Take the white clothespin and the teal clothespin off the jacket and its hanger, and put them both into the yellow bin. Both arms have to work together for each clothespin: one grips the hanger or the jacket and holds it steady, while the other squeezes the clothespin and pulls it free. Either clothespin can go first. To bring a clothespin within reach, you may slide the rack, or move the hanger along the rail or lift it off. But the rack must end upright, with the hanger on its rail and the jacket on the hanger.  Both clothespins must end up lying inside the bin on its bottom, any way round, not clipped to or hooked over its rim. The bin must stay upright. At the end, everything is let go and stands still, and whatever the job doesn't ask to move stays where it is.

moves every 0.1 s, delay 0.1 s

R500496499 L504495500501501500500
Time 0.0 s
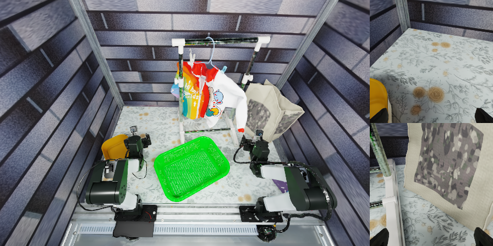C551 R606690371524528593597495476094 L432695375477537590597498526094

R500492499501498499500 L508490501502502500500
R500478498502495498492 L519475502506506500493
R499465497504493497492 L529460503509509500493
R499449495505490496486 L539445504512512500489
R498441495505487495490 L543439505513513499492
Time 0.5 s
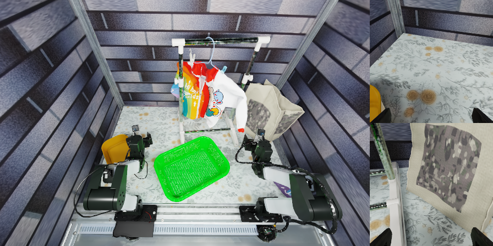C551 R606684369521526594598495480085 L438689375482533593598497520086

R496435495505484494484 L545435507514513500489
R494435493503482493488 L545435507514513500493
R490438493501481492483 L545437506513514500490
R487439493501480492488 L544437505513514501493
R480440495501478491491 L545435505514514501489
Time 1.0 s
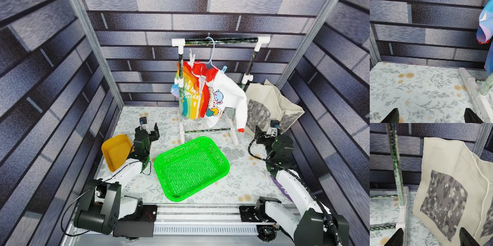C551 R607652367505512599599489496056 L457664378501514599600493500068

R475441497502477491500 L547433504514514501493
R468440500503476491500 L547433504515514501490
R464439502505476491500 L547432504515514500493
R463441504505477491500 L547435506514514501492
R462442505505477491500 L549438510514514501500
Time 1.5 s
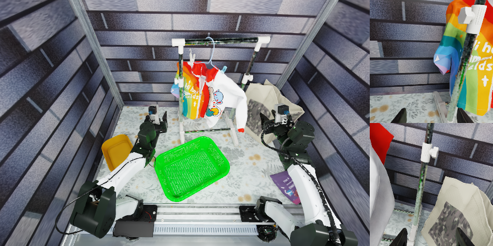C551 R598626368480505598595478520053 L475640381519496598598494481052

R460443505506477491500 L550441513513514502495
R457443505507476490500 L550442514513514502500
R453451508507476490500 L551440514513514501500
R450458511507477490500 L551440513513514501500
R452472512505479491500 L546448511512513501495
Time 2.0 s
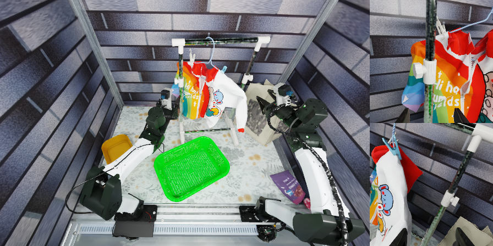C551 R584605372456499590585466541053 L492620388533483593594498466048

R456481512505482492500 L540456509510511502495
R461485512505485493500 L536463508508510502500
R473488507504490495500 L526473504506507502500
R475487507505491495500 L524476503506507502500
R477487506505491496500 L522479503505506502500
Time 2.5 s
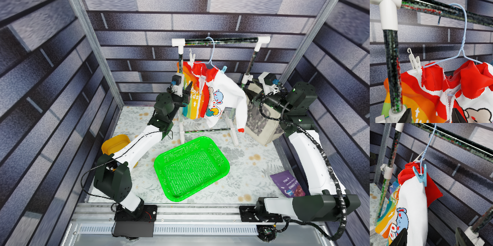C551 R569599378438499579571457555053 L506606393543473586589502455043

R475486507505491496500 L523478504505506501500
R478489506504492496500 L521480502505506501500
R482491505504493497500 L517483501504505501500
R486492503503494497500 L514485501504504501500
R488493502503495498500 L513487500503504501500
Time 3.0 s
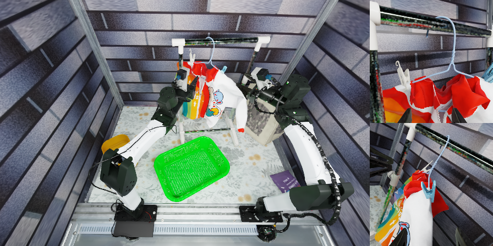C551 R561595381431498572564452560053 L511600395548469582587504451043

R488492502503496498500 L513488500503504502500
R488493502502496498500 L512489499503503502500
R488493502502496498500 L512489499503503501500
R489494502502496498500 L512489499503503501500
R492496501502497498500 L510491500502503501500
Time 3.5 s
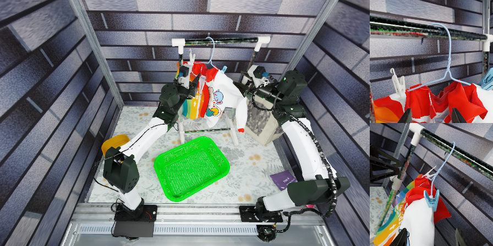C551 R558594382428497569561450562053 L514597396550468580586506449043

R495497500 L508493499502502501500
R496497499 L506495498
R497496499 L506495498
R497496499 L506495498
R497496499 L505495498
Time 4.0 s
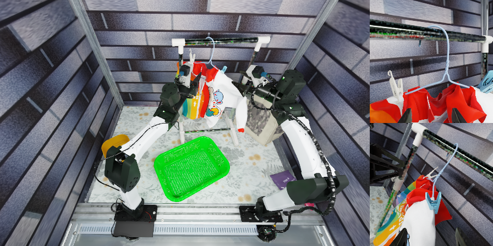C551 R557594383427498568559449562053 L515596396550467580586506449043

R497496499 L505495498
R497496499 L505495498
R497497500 L505495498
R498499500 L505495498
L505496499
L504497499
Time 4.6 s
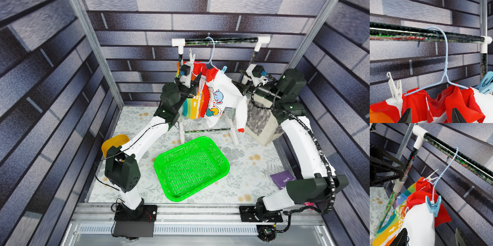C551 R556592382426497567558448562053 L516595396551467579585507448043

L502499500
hold
hold
hold
R498501503 L504498502
R496501505500501500500 L506496505
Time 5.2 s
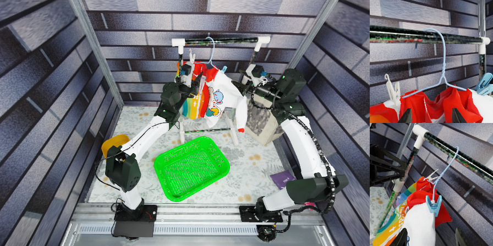C551 R556593383426497567558448562053 L516594396552466579585507448043

R492501512500503499500 L514491510502501500494
R488500517501505499500 L519489514503501500494
R490499518502506498500 L522488517503501500495
R495501517501507498500 L523490518503501501500
R501500512501506499500 L521490517
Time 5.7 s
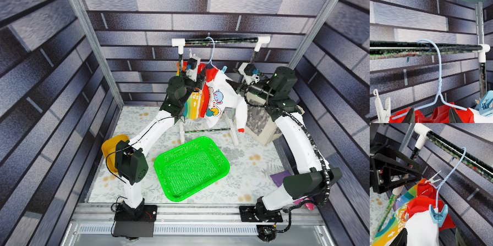C551 R550594386426498567558447562053 L523589401552462576584509447037

R504499507501505500500 L520491515502500501500
R504498503501504500500 L513497510
R503498502501503500500 L511502511
R503498502 L509504513
R503498502 L509503514499499501500
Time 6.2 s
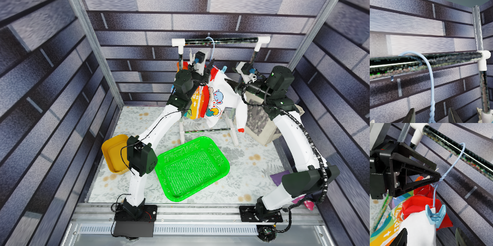C551 R550594388428499569559446560053 L530585405553459574583511446036

R503498501 L507506510
R503498501 L506508509498499501495
R503498501 L506506509498499501495
R503498501 L506504510
R503498501 L506505510
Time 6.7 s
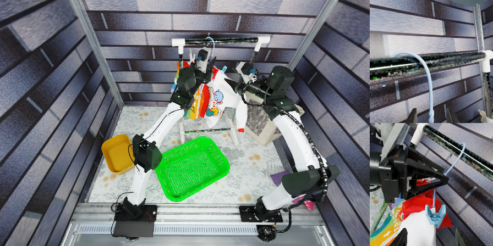C551 R550594389428499570559446560053 L532584409554459574583512446032

R503498501 L504508508
R502498501 L504509508
R501498500 L503508508
R501498500 L503506507
R501498500 L502506505
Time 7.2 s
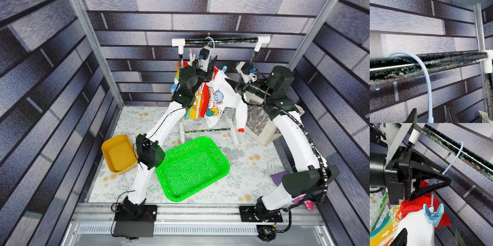C551 R551594389429499571560446559053 L534585411554459574583512446032

R501498499 L501506504
R501498499 L500505503
R501498499 L500504503
R501498499 L500504503
R501498499 L500504503
R501498499 L500504503
R501498499 L500504503
L500504503
R501498499 L500504503
L500504502
R501498499 L500503502
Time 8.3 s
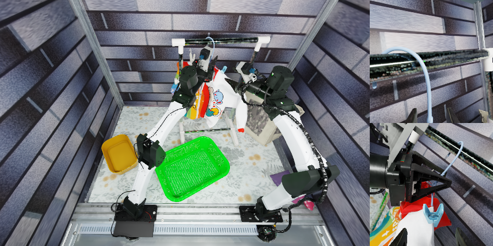C551 R551594389429499571560446559053 L534585411554460574583512446032

L500502501
L500502502
L500502502
L500502502
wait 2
L498499499
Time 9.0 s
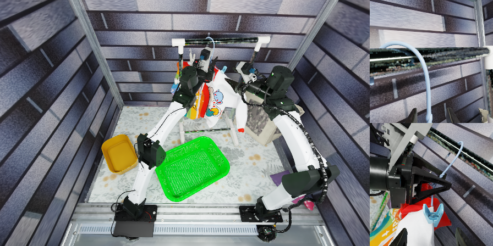C551 R551594389429499571560446559053 L535586412554461575583512446032

L499499499
hold
hold
hold
hold
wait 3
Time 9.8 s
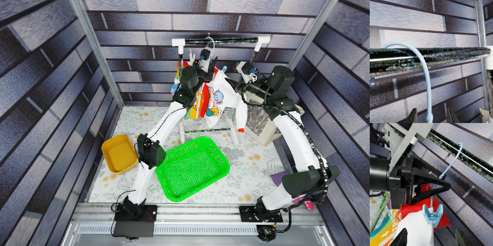C551 R551593389429498571560446559053 L535586412554461575584512446032

L499498499
L498496499
L498495498501501499469
L498495498501501499469
L499497498501501499488
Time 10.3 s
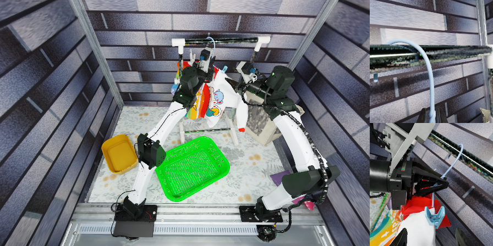C551 R551593389429498571560446559053 L534587413553461575584511447013

L499497498501501500488
L499497498501501500488
L499497498
L499497499
L499497498
L499497498
L499497498
L499497498
L499497498
L499498499
L499498499
L499498499
L499498498
L499497498
L499497498
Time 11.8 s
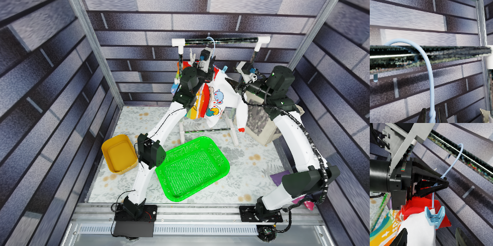C551 R551593389429498571560446559053 L535587412553461575584511447012

L499498499
L499497498
L500498498
L500497498
L499497498
L499498499
L499498498
L499498498
L499498498
L499498498
L500498498
L500498498
